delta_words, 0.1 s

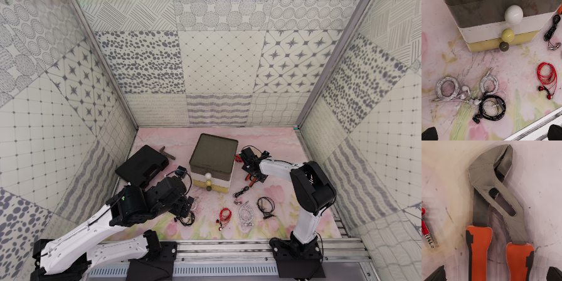R 250 845 473, 29 86 42, 77 5 -63, 85. L -116 620 245, 25 82 51, 90 0 -44, 93. Camera 878, 0 77 64, 100 0 0

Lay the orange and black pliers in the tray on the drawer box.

R right 7 down 16 away 8 tipaway 1 cw 1 tipleft 1 close 1
